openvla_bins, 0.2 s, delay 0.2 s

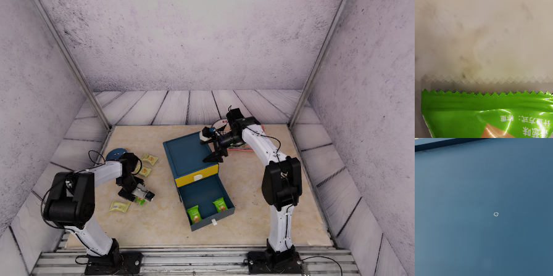R -11 55 825, -85 41 34, -13 -77 63, 86. L -334 277 925, 5 68 73, -41 68 -61, 40. Camera 892, -1 -66 -75

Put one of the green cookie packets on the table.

128 128 128 128 128 128 255 128 128 128 128 127 127 110
